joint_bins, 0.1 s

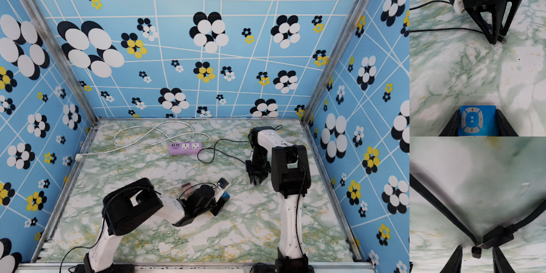R joints 6 132 100 -76 -2 8, 361 -258 14, -30 1 -95, -4 -100 1, 34. L joints -57 122 53 38 -6 -3, 293 -113 13, 55 -65 -52, -77 -64 -1, 40. Camera -123 -45 893, 64 1 -77, 1 -100 -1

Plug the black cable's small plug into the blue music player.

128 128 128 128 128 128 82 128 128 128 128 128 128 0
